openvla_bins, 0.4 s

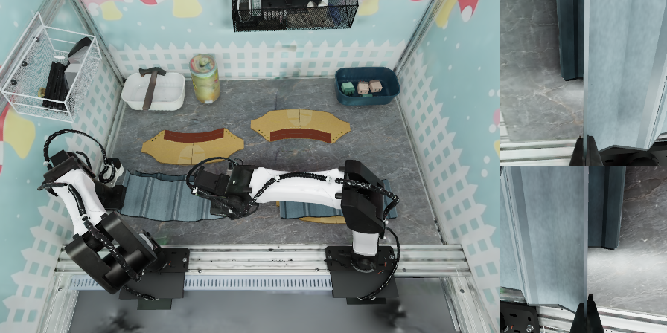R -68 122 840, -19 30 93, 98 12 16, 1. L -386 113 850, 7 37 93, 100 0 -7, 1. Camera 902, -2 -48 -88

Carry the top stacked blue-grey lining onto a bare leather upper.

128 127 128 128 128 128 0 128 128 128 128 128 128 0
